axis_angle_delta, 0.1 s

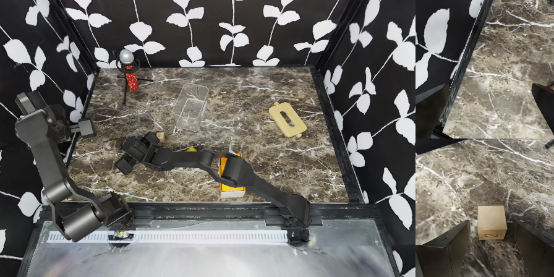R 260 311 33, 51 65 -56, 78 -62 -1, 44. L 228 464 201, 41 28 -87, 34 -93 -14, 86. Camera -152 -13 859, 49 1 -87, 0 -100 -1

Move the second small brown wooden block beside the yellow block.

right position: 0.2 0.3 -0.2; rotation: -0.08 -0.70 0.71 0.8; gripper: 4.5
left position: 0.0 0.0 0.0; rotation: -0.59 -0.77 -0.24 0.1
